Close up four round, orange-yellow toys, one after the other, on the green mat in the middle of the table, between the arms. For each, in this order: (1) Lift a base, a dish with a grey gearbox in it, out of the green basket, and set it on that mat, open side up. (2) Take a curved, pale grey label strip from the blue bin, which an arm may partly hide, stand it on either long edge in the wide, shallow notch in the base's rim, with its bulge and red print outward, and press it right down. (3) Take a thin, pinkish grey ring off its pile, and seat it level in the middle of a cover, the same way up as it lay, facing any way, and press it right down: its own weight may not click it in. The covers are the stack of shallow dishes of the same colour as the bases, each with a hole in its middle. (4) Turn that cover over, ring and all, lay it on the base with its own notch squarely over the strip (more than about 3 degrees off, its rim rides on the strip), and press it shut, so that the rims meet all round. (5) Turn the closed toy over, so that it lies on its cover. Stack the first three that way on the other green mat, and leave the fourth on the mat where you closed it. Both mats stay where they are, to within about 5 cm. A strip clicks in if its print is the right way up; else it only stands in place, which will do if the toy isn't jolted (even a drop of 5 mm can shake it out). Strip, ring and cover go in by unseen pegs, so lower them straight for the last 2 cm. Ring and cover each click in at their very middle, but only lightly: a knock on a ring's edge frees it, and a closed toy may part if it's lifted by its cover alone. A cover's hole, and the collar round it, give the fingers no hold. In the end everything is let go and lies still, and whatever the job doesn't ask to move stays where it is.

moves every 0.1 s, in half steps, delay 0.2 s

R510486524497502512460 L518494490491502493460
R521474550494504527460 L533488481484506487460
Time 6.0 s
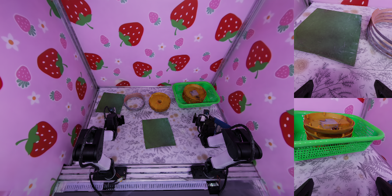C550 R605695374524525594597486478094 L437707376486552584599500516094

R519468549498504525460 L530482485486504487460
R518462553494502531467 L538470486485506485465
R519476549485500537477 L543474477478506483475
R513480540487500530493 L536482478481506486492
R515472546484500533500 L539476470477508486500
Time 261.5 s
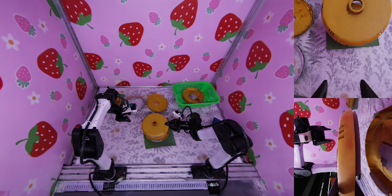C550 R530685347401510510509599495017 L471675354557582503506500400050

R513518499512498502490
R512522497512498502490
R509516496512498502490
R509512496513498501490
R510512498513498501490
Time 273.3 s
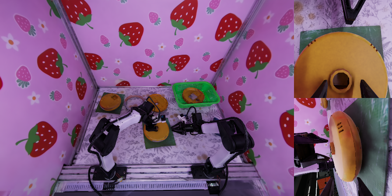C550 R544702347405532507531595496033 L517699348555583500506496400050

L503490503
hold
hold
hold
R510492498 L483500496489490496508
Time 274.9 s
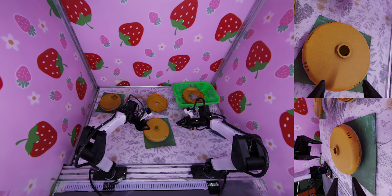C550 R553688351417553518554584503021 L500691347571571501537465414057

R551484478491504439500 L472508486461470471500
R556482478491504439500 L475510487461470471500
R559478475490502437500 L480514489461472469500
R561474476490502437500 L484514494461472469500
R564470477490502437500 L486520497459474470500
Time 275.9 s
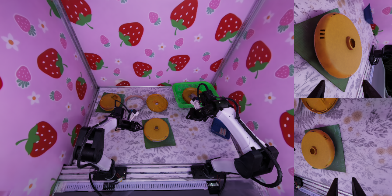C550 R567671351464590524593537502021 L490696345587550504546423457057

R512514488491498489500 L494542501453482472500
R509512490493498490500 L497530499464486476500
R506510493495498493500 L500524500472490480500
R503506497 L498522496474492481500
L498526494475492482500
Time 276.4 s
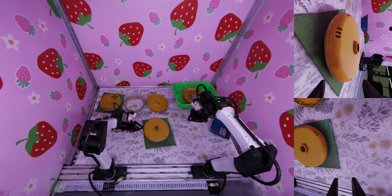C550 R569673349471594519595530500021 L489701347592540504540410480057

L497528493473492483500
L496524491476494484500
L496520491478494485500
L493518490481496486500
L494516487484496487500
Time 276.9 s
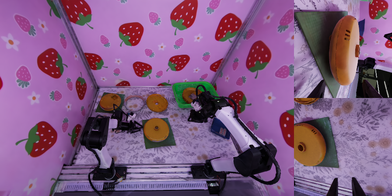C550 R570674348472594518596529500021 L489704349594533504534406493057

L494516485484496489500
L496514485487498490500
L496514485488498492500
L496514486491498493500
L496514486491498495500
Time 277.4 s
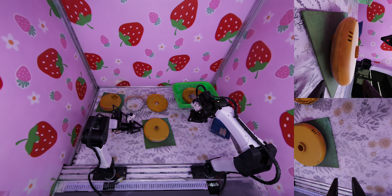C550 R570674348472594518596529500021 L489705349595530505530405498057

L497512488492500497500
L497506493
L498502496
hold
hold
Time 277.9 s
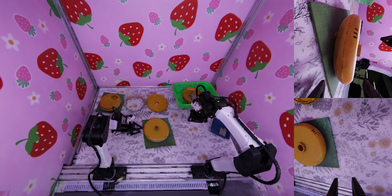C550 R570674348472594518596529500021 L489707347596528504528404503057

hold
hold
hold
hold
hold
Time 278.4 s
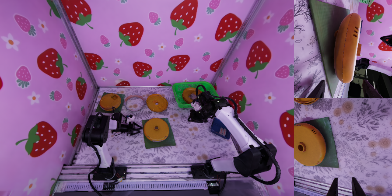C550 R570674348472594518596529500021 L488707347596528504528404503057

hold
L513502505
L527504508502498499500
L536506508
L541510504
L530508509
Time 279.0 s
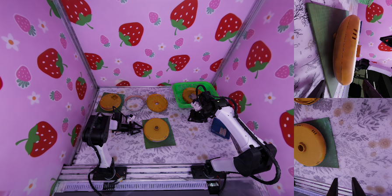C550 R570674349471594518596529500021 L489706348596527505527404502057

L524506511
L522506510503496503500
L520508507
L519508505
L519508503500496504500
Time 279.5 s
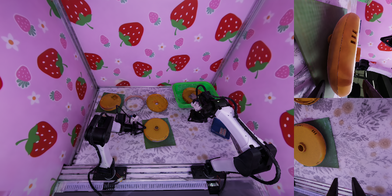C550 R570674349471594518596529500021 L495707348597526503526403502057

L520508502500496504500
L516508502500496504500
L510508502500494504500
L507508501500494504500
L509508501
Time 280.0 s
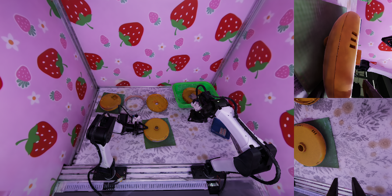C550 R570674349471594518596529500021 L499707348597526503526403501057

L509506501
L507506501
L506506499
L506506499
L504504500
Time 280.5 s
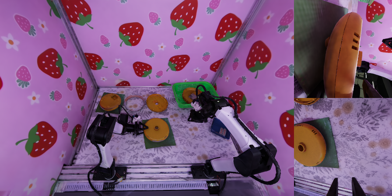C550 R570674349471594518596529500021 L499708348596526504526404503057

L504504500
L504504500
hold
hold
hold
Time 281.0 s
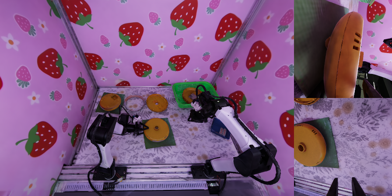C550 R570674349471594518596529500021 L500708348596527504527404502057

hold
hold
hold
L497504499500500500460
L497506499500500500460
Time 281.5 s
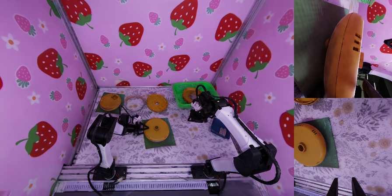C550 R570674349471594518596529500021 L500708348596528505528404502057

L499504498500502500460
L499504498500502500460
L499504498500502500460
L499504498
L499504498
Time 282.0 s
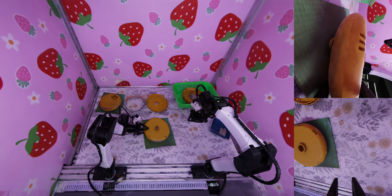C550 R570674349471594518596529500021 L500709348596528505528404502044

L499504498
L499504498
hold
L501502497
L498502496
L498502496
L498502496
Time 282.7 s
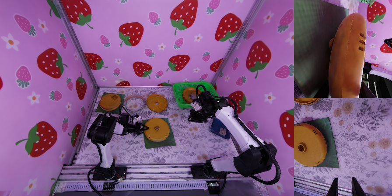C550 R570674349471594518596529500021 L500709348596527505527404501044

L500502496
L500504496
L499502498
hold
L499502498
L499468498498496494490
L499434498499492487490
L500400500501490482490
L504368509505490476490
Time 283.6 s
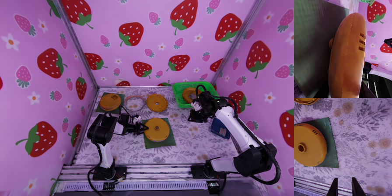C550 R570674349471594518596529500021 L500708347596528505528404503044

L508344523516490471490
L507334525521490469490
L506370519538498477490
L506406515556504484490
L505434511589512494490
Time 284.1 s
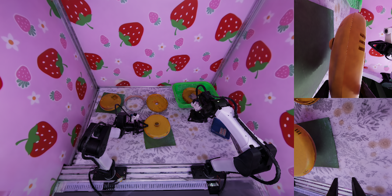C550 R570674349471594518596529500021 L500693346597521512520402508044

L504442509620518501490
L505442511646522505490
L505442511660524507490
L505442511664524508490
L505442511667524509490
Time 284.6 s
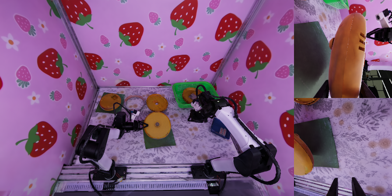C550 R570674349471594518596529500021 L500690347597518513522409464044

L505442511669524508490
L505444511670524510490
L504444509670524510490
L504446509670524510490
L504446509670524510490
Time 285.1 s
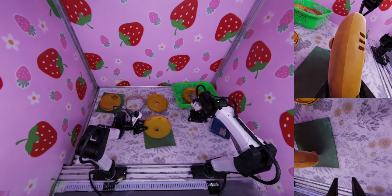C550 R570674349471594518596529500021 L500690347598518513518469406044

L504444509670524510490
L505446511668524510490
L503450516670520510490
L503450516668520510490
L504450514666520511490
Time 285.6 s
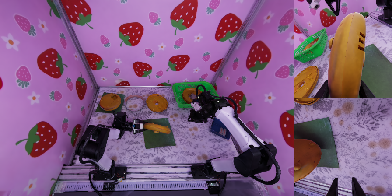C550 R570674349471594518596529500021 L500689346598517511500553415044

L503450512645518507490
L503450512624516505490
L477446527586504498490
L454442544556492493490
L439440555534486488490
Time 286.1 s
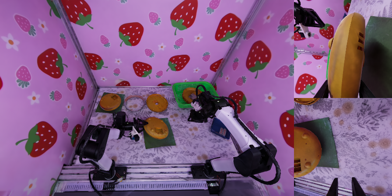C550 R570674349471594518596529500021 L500690347598518512486596476044

L432440553525486487490
L434440548520488485490
L435440546518488486490
L434438548519486488490
L431436552521486489490
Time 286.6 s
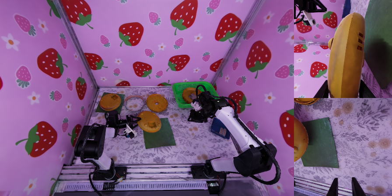C550 R570674349471594518596529500021 L487688356595515528489598485044

L433436551522486491490
L429438552523484492490
L428438551524484494490
L430440550524484496490
L426440551525482498490
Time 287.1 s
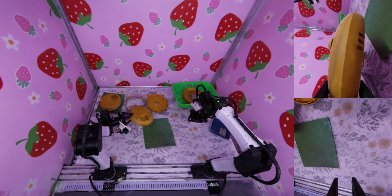C550 R570674349471594518596529500021 L472686365589511543494599486044

L424440552526480500490
L426442551526480500490
L423442553527476502490
L417442555527474502490
L417442555526474504490
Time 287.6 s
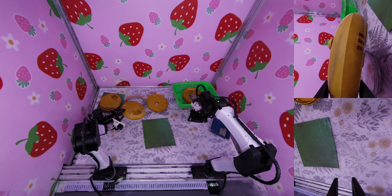C550 R570674349471594518596529500021 L459685372583509556496599489044

L414442559526472504490
L414444559525470502490
L417448555525470502490
L413450557524468500490
L410448558524468500490
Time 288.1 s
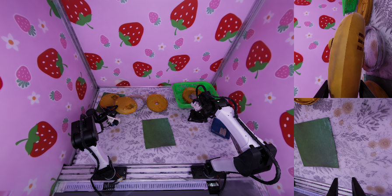C550 R570674349471594518596529500021 L443685382571507571497600493044

L412444558524470500490
L409448557524468500490
L413450555524468500490
L416452553524470500490
L437446540522478501490
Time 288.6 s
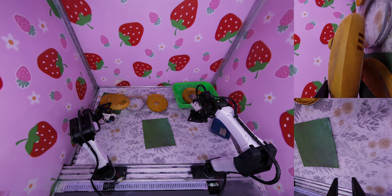C550 R570674349471594518596529500021 L428688390556506582499600493044

L443444533522480501490
L445448530522480499490
L445452530522480499490
L448452527519482498490
L451452523516482497490
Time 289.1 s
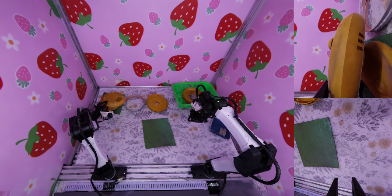C550 R570674349471594518596529500021 L420690396547505588500600495044

L452454521516484497490
L457456521516484497490
L459458520516484497490
L458460518515484496490
L460460517514486496490
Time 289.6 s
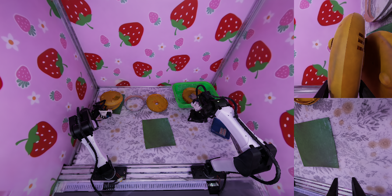C550 R570674349471594518596529500021 L416690399543503590500600497044

L462458514514488496490
L465458511514488496490
L465458511514488496490
L466458512514488496490
L468458512514488496490
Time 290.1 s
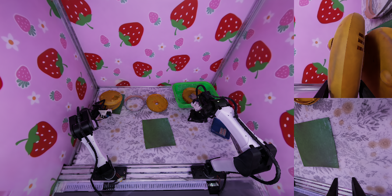C550 R570674349471594518596529500021 L414690400541503591500600497044

L465458511514488496490
L471460508513490499490
L485462504512494502490
L503466503512500503490
L513470501511506506490
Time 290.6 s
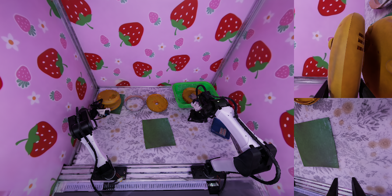C550 R570674349471594518596529500021 L409689401535501594503600497044

L513472501511506506490
L511480500509506505490
L511486500506504504490
L508492499
L508496499
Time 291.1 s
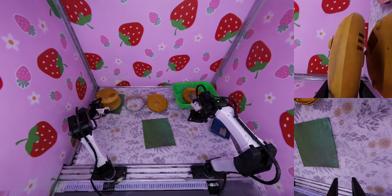C550 R570674349471594518596529500021 L408686401534497594502600502044

L506498499
L504500500
hold
hold
hold
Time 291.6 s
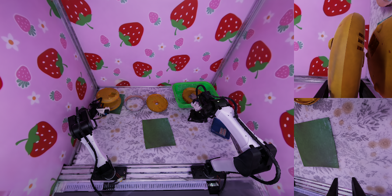C550 R570674349471594518596529500021 L409685401536497593502600503044

hold
hold
hold
hold
hold
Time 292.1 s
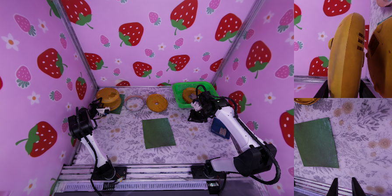C550 R570674349471594518596529500021 L410685401536497593502600503044

hold
hold
hold
hold
hold
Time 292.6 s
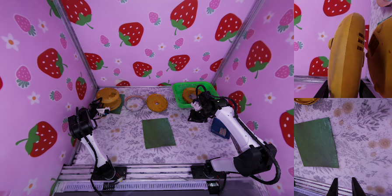C550 R570674349471594518596529500021 L410685401536497593502600503044

hold
L502514506
L503526512
L504538515
L503546516
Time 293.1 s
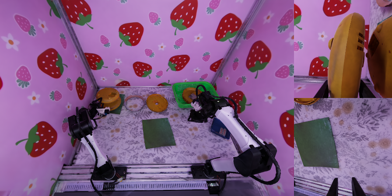C550 R570674349471594518596529500021 L410685401536497593501600503044

L498544516
L494538511
L493530509
L495526509
L493528505501500502509
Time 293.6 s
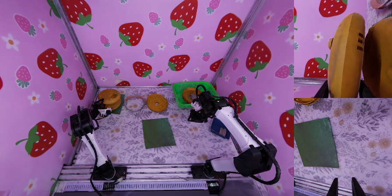C550 R570674349471594518596529500021 L411690403536498593502600502044

L494530501
L493530499
L493534494
L494532496
L497530497
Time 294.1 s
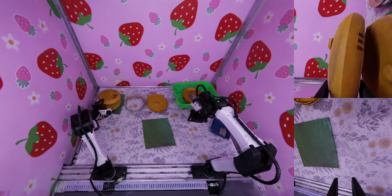C550 R570674349471594518596529500021 L411692403536497593501600503045

L495528498
L495528498
L495528498
L495528498
L495526498
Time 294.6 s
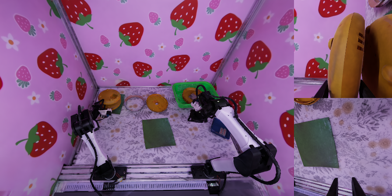C550 R570674349471594518596529500021 L411692403536496593500600504045

L495524498494500496500
L496522500493500494500
L497522499491498495500
L497520499491498495500
L497518499491498493500
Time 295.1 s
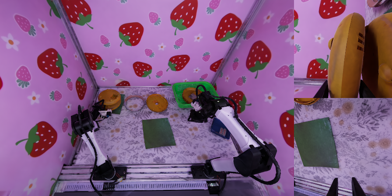C550 R570674349471594518596529500021 L411693403537494593498600507045

L497518499491498493500
L497518499491498493500
L497518499491498495500
L500514500493500494500
L504508498
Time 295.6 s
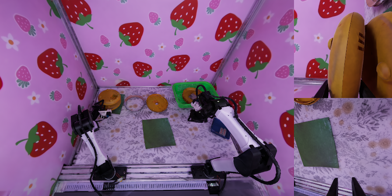C550 R570674349471594518596529500021 L410694403536496593499600505045

L506504499
L508502499
L506500499
L506496499
L506494499
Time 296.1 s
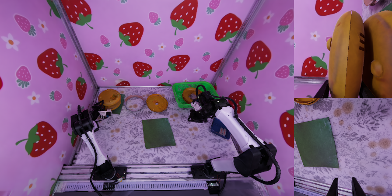C550 R570674349471594518596529500021 L410696403535498594501600502044

L504494500
L504492500
L502492499
L502492499
L502492499
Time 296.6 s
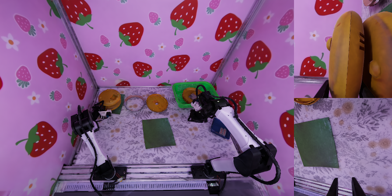C550 R570674349471594518596529500021 L410697403535498594502600501044

L502492499503500503518
L502492499503500503518
L500492500504500505511
L498496501
L498496501
hold
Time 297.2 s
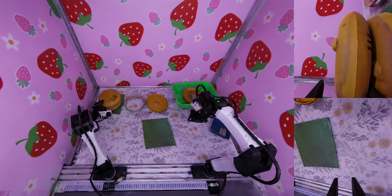C550 R570674349471594518596529500021 L410696402536497593502600502061

L497500497
L494502492499498503500
L496508491495500504500
L498512490493500503500
L497512493492500501500
L495512493491500499500
L496510495493500499500
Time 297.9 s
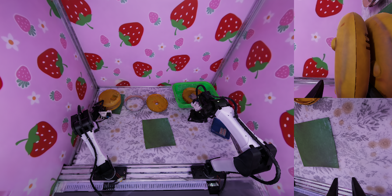C550 R570674349471594518596529500020 L410696402536497593500600503062

L496510495492500497500
L492512486490498498500
L489516479488498498500
L486516473487498499500
L486512471487500501500
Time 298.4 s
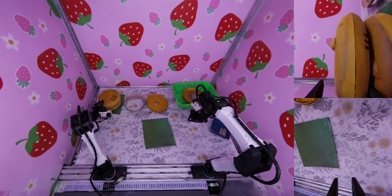C550 R570674349471594518596529500020 L410697401536499593499600502062

L486512473489500500500
L488504477492500501500
L492492482
L493484483498500505500
L491480484
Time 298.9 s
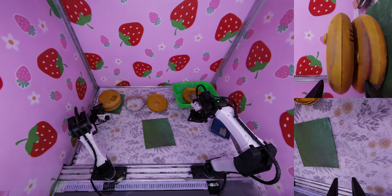C550 R570674349471594518596529500020 L408701396535506593500600494062

L488476483501500506500
L491476489502500506500
L495478493504502505500
L497478497504502505500
L496478500504500505500
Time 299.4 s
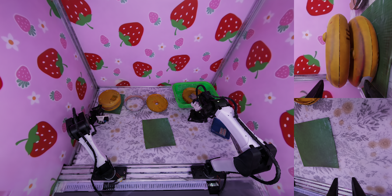C550 R570674349471594518596529500020 L407701393535509593500600490062

L496478500506500504500
L494476501507500506500
L494478501507500506500
L496482500506500504500
L498488501
